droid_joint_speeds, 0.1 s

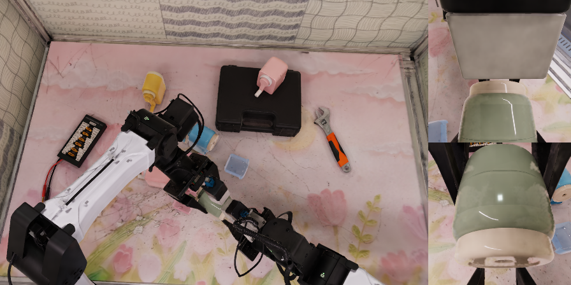R joints 58 66 30 4 1 0, 192 -12 137, 47 69 -55, 83 -56 1, 29. L joints -31 105 88 -76 45 94, 226 35 177, -40 -61 -68, -83 55 -1, 56. Camera 77 22 911, 35 1 -94, 5 -100 0

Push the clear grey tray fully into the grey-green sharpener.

[-0.03, -0.08, -0.04, -0.03, -0.03, -0.02, 0.70, 0.00, 0.00, 0.00, 0.00, -0.01, 0.00, 0.84]
